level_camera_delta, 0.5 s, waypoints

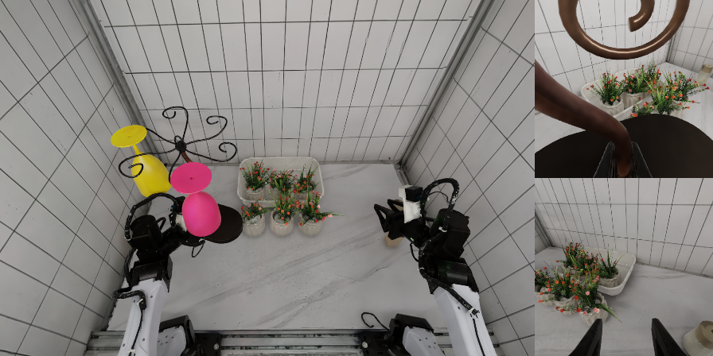R 324 620 430, -38 24 89, 92 6 38, 43. L -193 647 430, 59 18 79, 80 0 -60, 11. Camera 905, -1 75 66, 100 2 0

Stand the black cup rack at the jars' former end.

R501492501504500496501 L446524535499483498489
